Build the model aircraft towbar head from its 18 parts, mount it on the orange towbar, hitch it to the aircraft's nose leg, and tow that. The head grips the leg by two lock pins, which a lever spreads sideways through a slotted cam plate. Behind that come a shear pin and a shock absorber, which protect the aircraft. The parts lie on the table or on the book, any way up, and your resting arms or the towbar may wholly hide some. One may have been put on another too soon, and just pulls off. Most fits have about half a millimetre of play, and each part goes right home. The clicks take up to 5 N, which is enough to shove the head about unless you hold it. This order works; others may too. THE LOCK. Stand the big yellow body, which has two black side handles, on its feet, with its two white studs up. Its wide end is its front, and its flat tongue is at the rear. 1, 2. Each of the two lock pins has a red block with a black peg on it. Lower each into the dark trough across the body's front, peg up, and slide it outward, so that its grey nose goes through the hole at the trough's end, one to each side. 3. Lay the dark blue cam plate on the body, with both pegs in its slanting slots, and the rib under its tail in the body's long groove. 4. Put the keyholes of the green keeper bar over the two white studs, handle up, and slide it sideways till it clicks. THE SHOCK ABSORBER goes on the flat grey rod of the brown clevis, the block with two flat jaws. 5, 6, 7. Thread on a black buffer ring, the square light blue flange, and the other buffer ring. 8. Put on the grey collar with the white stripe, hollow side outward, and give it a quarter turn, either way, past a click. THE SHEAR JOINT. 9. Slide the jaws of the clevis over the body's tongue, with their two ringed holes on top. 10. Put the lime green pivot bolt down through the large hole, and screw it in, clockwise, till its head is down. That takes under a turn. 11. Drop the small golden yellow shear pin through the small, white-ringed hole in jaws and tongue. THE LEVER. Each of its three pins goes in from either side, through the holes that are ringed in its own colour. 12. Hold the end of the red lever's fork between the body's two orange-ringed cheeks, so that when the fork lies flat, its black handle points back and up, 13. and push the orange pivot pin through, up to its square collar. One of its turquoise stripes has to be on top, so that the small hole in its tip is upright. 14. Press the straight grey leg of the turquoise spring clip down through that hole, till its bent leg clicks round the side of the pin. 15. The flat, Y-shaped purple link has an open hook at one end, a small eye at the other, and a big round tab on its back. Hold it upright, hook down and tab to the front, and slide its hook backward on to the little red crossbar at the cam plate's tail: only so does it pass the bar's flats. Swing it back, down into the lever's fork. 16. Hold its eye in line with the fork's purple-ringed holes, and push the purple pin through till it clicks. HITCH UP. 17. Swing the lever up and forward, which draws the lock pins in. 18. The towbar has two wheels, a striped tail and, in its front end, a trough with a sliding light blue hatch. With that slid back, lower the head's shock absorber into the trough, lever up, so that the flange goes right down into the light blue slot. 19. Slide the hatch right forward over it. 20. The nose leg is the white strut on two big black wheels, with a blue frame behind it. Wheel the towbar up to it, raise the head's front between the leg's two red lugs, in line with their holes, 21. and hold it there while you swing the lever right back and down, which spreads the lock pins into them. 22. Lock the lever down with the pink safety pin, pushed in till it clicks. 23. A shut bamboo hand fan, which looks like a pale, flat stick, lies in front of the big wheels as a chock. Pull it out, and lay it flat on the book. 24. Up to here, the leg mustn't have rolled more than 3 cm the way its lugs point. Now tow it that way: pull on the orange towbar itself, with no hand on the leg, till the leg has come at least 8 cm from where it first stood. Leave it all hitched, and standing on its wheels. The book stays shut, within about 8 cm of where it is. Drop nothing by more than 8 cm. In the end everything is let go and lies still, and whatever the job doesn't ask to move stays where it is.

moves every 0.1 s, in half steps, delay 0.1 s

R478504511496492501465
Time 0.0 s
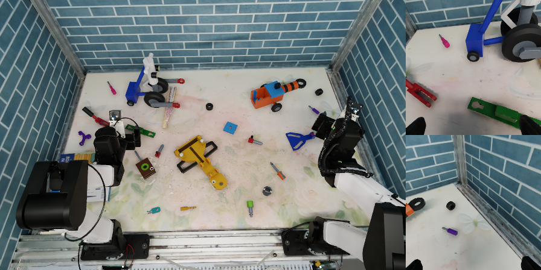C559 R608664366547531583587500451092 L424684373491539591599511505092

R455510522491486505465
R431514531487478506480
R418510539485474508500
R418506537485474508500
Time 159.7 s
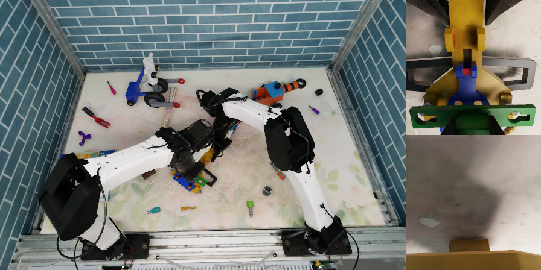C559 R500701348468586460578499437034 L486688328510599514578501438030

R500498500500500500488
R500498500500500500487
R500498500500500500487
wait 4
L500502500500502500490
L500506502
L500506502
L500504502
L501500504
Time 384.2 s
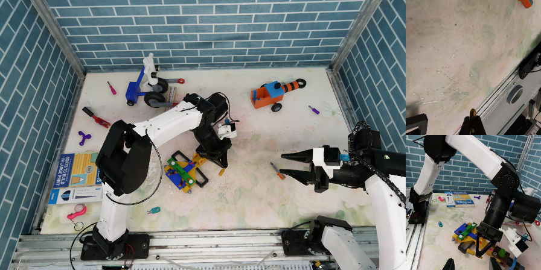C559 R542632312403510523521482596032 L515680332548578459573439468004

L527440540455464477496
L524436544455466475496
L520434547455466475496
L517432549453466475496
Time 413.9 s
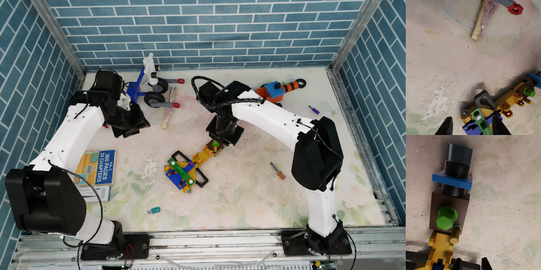C559 R516679350498600502586503449018 L445668363526592531587464534039

R548446489516492512500 L412516577505462525500
R548448493518492515500 L409516574504462527500
R548454493518492515500 L407516572504462527500
R550460491518492513500 L403518571504462527500
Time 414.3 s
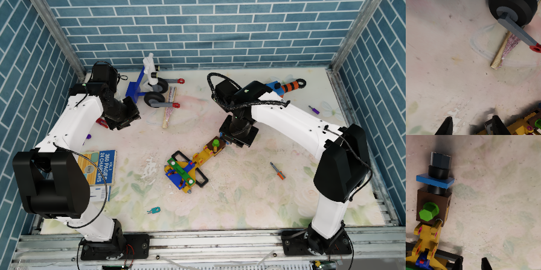C559 R524673347495600506587507451018 L436671371514593533584471545039

R548462489520490513500 L400518567504462527500
R544464486520490513500 L400518565505462525500
R547468484522490513500 L399518560504462527500
R547472482522490513500 L397520558502462527500
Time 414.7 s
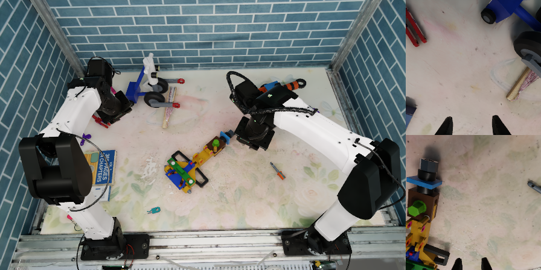C559 R534669342491599513588513455018 L422675380498594534579480559039

R547476482522492513500 L397520554502462527500
R543480484523492511500 L394520552502462527500
R541484484523490511500 L391522545504462527500
R537488483523490511500 L391522541504462527500
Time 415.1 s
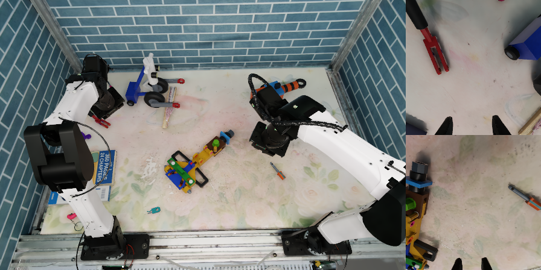C559 R543667337489598519589519458018 L410679387484593533571488569039

R530492488521492509500 L392522537504464527500
R519492495519492509500 L400518534502466527500
R510494501517494508500 L409514530503468525500
R507496505515494508500 L420512523503472523500
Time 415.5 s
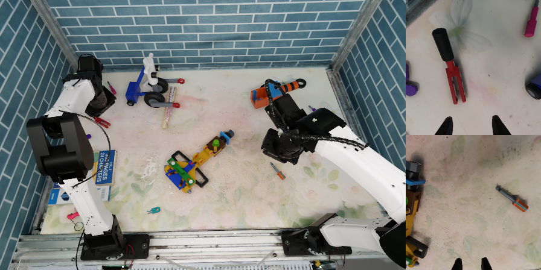C559 R547667334487596523589521461018 L400682391473591531564493577039

R503494505515496508500 L431510517503476519500
R499492508513496508500 L438508511502478516500
R495492509513496508500 L444506512502480516500
R494492511511498508500 L448506511502482514500
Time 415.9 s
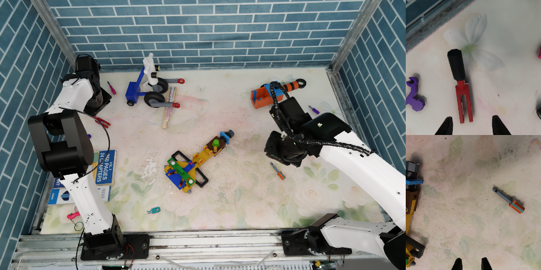C559 R549667334487596524590522462018 L394684393467590529559496581039

R494492511511498508500 L450508509502482514500
R495492509511498508500 L451508507502482512500
R495492509509498507500 L450508509502482512500
R495494507505498505500 L452506509500484512500
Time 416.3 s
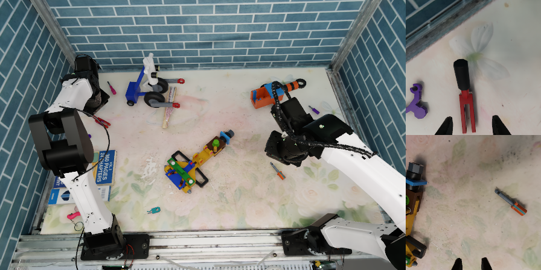C559 R548666334484595528589526463018 L391685393464589528556497583039

R495498505 L458504508500486512500
L463504505501488510500
L468504500501488510500
L470504500501488508500
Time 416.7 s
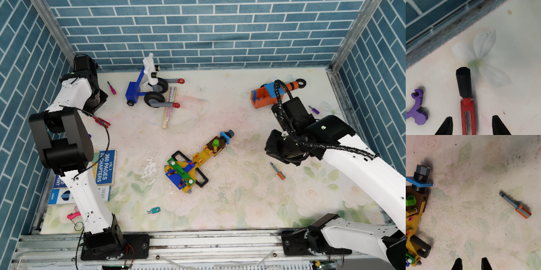C559 R548666335483594529589528464018 L390685394462588528555497584039

L470504500501488508500
L472504500499490508500
L474504500499492508500
L484504502499494506500
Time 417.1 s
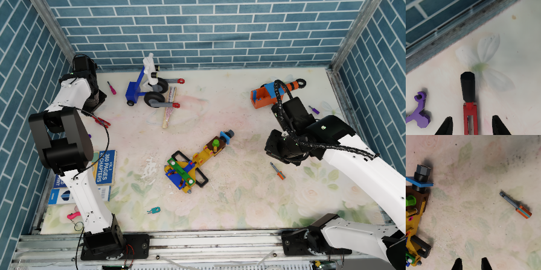C559 R548666335483594529589528464018 L387685394459587526552499585039

L492500501
L497496504
L501496504
hold
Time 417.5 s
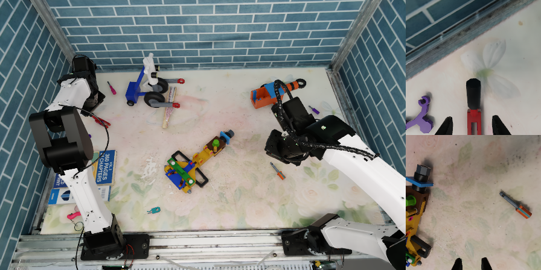C559 R548666335483594529589528464018 L386685394457586526550499586039

hold
L504502499
L504504499
L502502498
L502502498
L504502499
L504502499
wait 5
L495520503
L491534507
L489546509
L489544507
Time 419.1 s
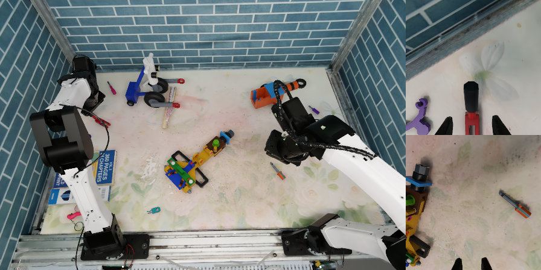C559 R548666335483594529589527464018 L385689395457586525550500586039

L487536504
L487526506
L487524506
L490520503
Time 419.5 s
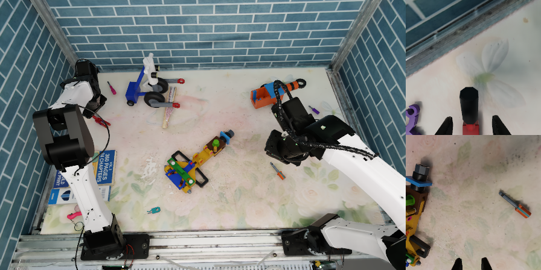C559 R548666335483594529589527464018 L384692396456586526550499587039

L490522501
L490522499
L488524500
L490526501
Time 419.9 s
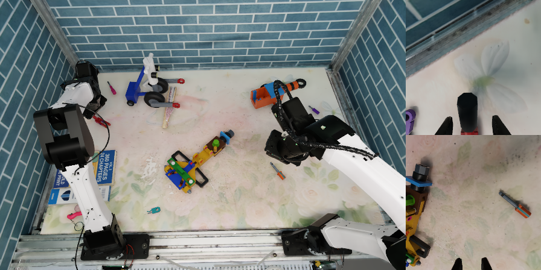C559 R548666335483594529589527464018 L384694397456586526550499587039

L492522499
L494516499
L494510497
L494508497
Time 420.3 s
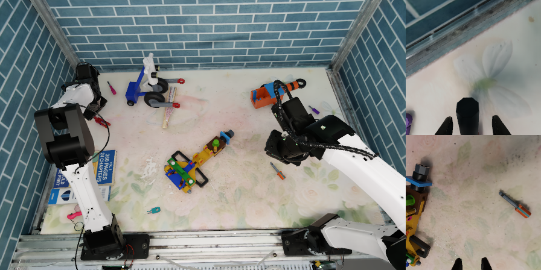C559 R548666335483594529589527464018 L383696397456586526550499587039

L494510497
L494510497
L494508497
L498506498
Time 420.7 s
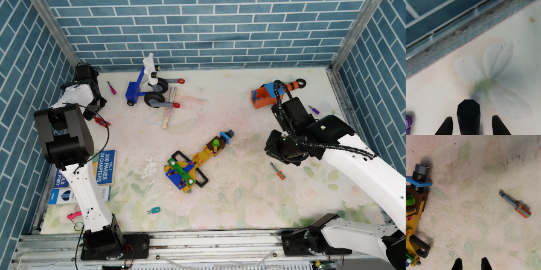C559 R548666335483594529589527464018 L383696397457586526550499586039

L500504498
hold
hold
hold
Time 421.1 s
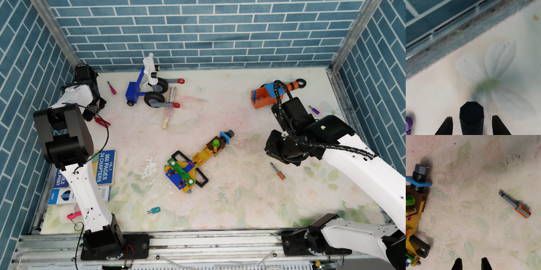C559 R548666335483594529589527464018 L383697396457587526551499586039

L500498502500500500467
L500498500500500500467
L500500500500500500484
L500498500500500500491
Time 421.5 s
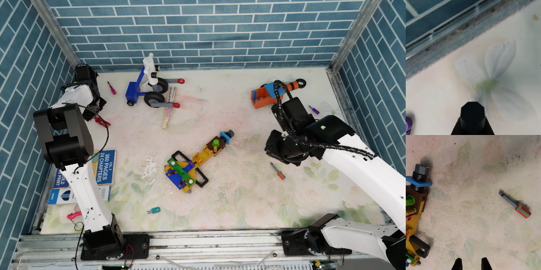C559 R548666335483594529589527464018 L383697396457587526551499586016

L500498500500500500491
L500498500500500500491
L500498500
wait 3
R487508504504496501500 L512482486
R472516510508492501500 L525466469500502500490
R459522516514490504500 L543452454500508498490
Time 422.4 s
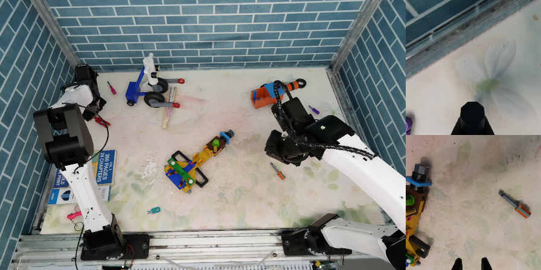C559 R547668335483594528590527465018 L383697395457587526551499586016

R448522523520488505500 L558436446500514498490
R447518529523490507500 L567422457504518499490
R441516532527490508500 L580424475506526497490
R437516532529490510500 L589436484506532497490
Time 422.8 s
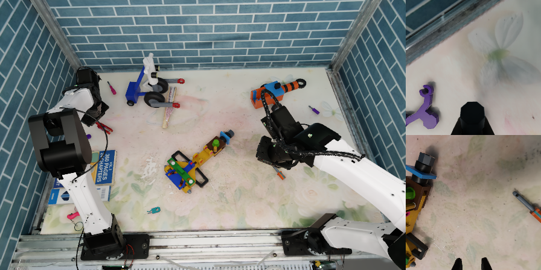C559 R540673335480593532592529474018 L391690387461588526556501583016

R437514530529490510500 L587454488503534494490
R434512527530490514500 L592466493501536494490
R428512526532490517500 L595470497501540494490
R434506523528492516500 L583472500503534494490
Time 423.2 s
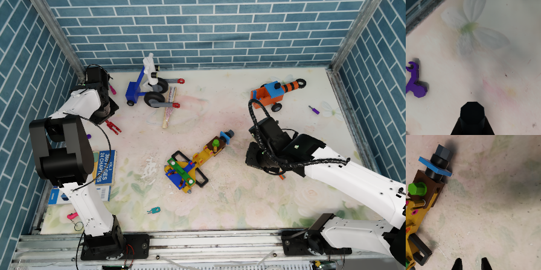C559 R532678336475589539593533484018 L404687386468590531570500572016

R433504519530490516500 L585470498505538495490
R429500516532490519500 L587468498505538495490
R438500511528492518500 L577468499507534495490
R435498505527492520500 L585466502507538493490
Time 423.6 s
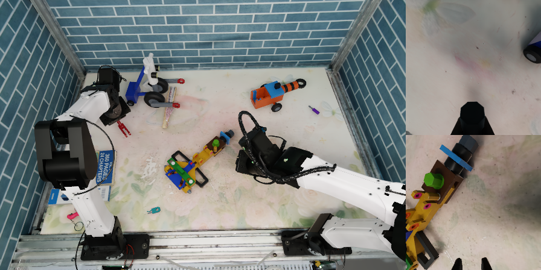C559 R523683334467583545592539496018 L418687385478591535583498556016

R433496503529492524500 L589468496507540493490
R439494502525492522500 L577468497507534493490
R440492496525492524500 L586468494509536493490
R436486493527492526500 L588466492509540493490
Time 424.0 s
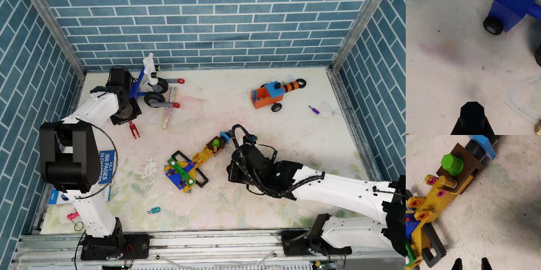C559 R517686331460578548590543504018 L429686384486592537590496543016

R443486490525492526500 L578468491509534493490
R443484486524492528500 L584466490509538493490
R444482482524494530500 L587466486509540493490
R450478483522494529500 L577466487509536493490
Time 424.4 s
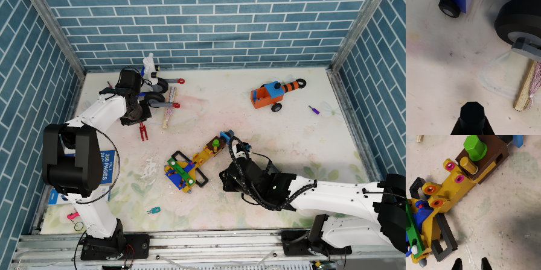C559 R509690325450570551585550516018 L442686381496592538597494523016

R452476479520494529500 L581466481509538491490
R456472480520494533500 L584464477511540491490
R460472480518494531500 L574466478509534491490
R466472483514496528500 L582464475511538491490
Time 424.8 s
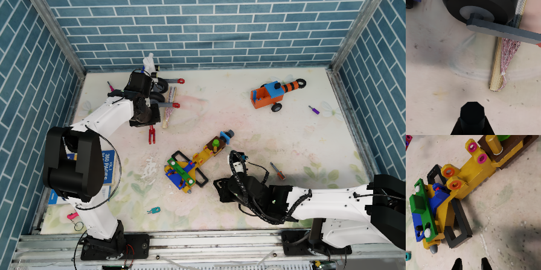C559 R506691320442563552581555523018 L452685378504592538599492508016

R467466487514498526500 L585464473512540490490
R471466492513498524500 L574468474509536491490
R478472499509500519500 L579466471510538489490
R485474506506502515500 L581466467510540489490
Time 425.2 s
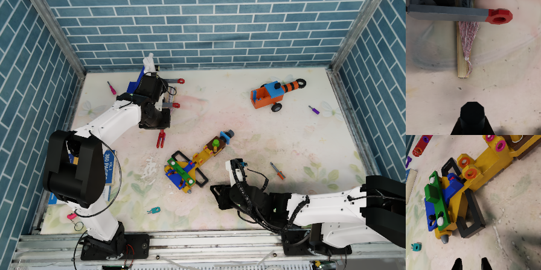C559 R503690317437557553576559527018 L462684373513592537599489491016

R487476506506504513500 L571466468510534489490
R489478505505502511500 L576464462512538490490
R489480505505502511500 L579464459512540488490
R492484503503502508500 L568466465512536490490
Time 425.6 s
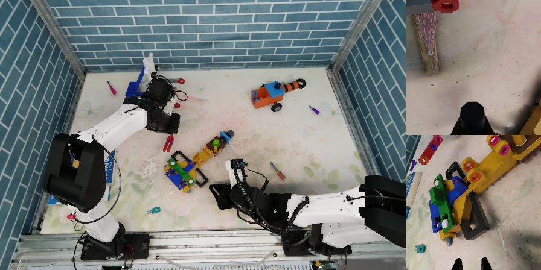C559 R502688318436554554574561527018 L473683366523591534595487471016

R494488503503502506500 L572464460512538488490
R496494501 L573464454512542486490
L564466459510536487490
L571464453510540485490
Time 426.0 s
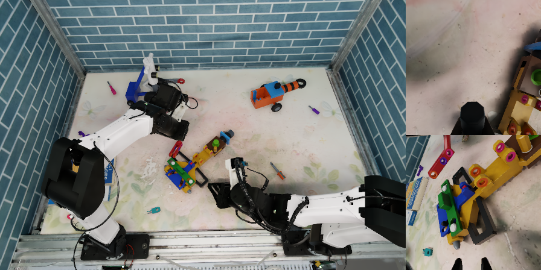C559 R502686318435552555573563527018 L481682360531590530588485456016

R502504498 L573462452510542485490
R502504498 L565464457510536487490
L575462458510538485490
L580462461510538485490
